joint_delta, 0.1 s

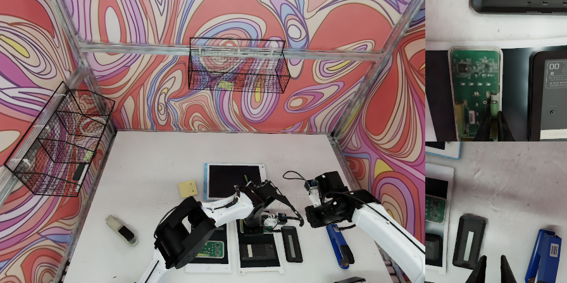R joints 11 71 51 -57 1 0, 238 -265 116, 23 3 -97, 17 -99 1, 17. L joints -55 123 90 -45 8 37, 241 -76 30, 0 -24 -97, -100 4 -1, 7. Camera -87 114 894, 66 -4 -75, -3 -100 3

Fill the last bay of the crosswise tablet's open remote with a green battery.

R500500500500500500499 L502495501500509502493
